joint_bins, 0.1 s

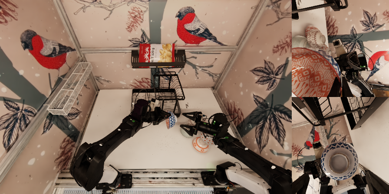R joints 15 56 24 22 -46 95, 263 -111 216, 48 86 -14, -27 0 -96, 88. L joints -34 79 54 7 44 -71, 275 -19 261, 19 -95 -24, -5 -25 97, 4. Camera -107 112 855, 66 -1 -75, -3 -100 -2

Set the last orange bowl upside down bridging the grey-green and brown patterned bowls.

135 133 129 133 135 130 247 128 128 128 128 128 128 0
